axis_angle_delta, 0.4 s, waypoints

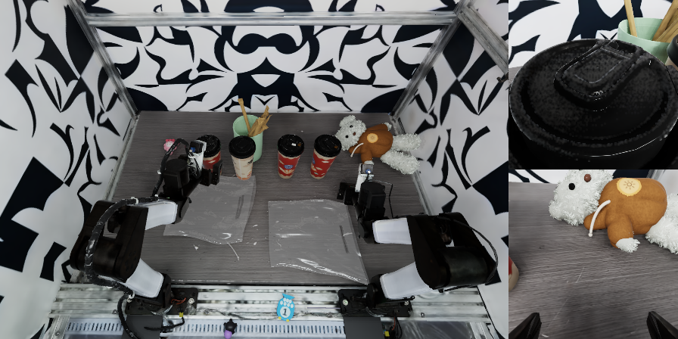R 367 -316 55, 86 -18 -47, -14 -98 11, 89. L 421 202 118, 89 -32 -33, -34 -94 0, 89. Camera -87 41 854, 54 0 -84, 1 -100 0

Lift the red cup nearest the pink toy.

left position: 1.4 -0.2 -0.4; rotation: 0.09 0.27 0.96 1.0
